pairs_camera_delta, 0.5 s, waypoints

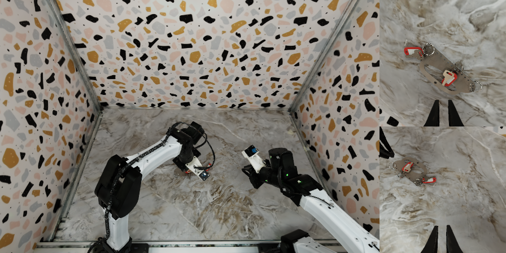R 223 171 809, -47 0 88, 78 -47 41, 11. L 1 164 874, 15 50 85, -72 64 -25, 12. Camera 875, 2 -64 -77

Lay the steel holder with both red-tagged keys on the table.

done
